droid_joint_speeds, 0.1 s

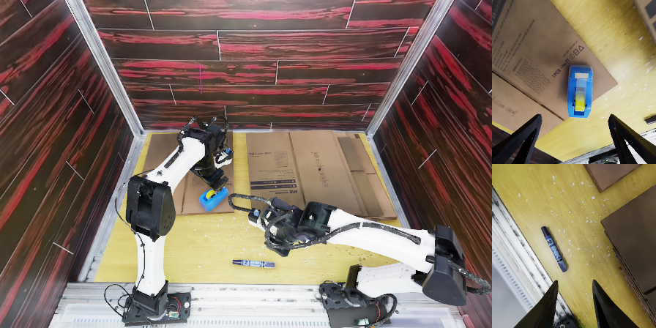R joints 59 74 57 -52 1 3, 144 -60 135, 18 28 -94, 83 -55 0, 46. L joints -24 120 108 -75 -1 22, 382 142 119, 5 0 -100, -72 -70 -3, 93. Camera -120 35 874, 61 -3 -79, -6 -100 -1

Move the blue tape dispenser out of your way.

[-0.02, 0.02, 0.02, -0.02, -0.03, -0.02, 0.51, 0.01, 0.01, 0.02, 0.00, 0.02, -0.01, 0.00]
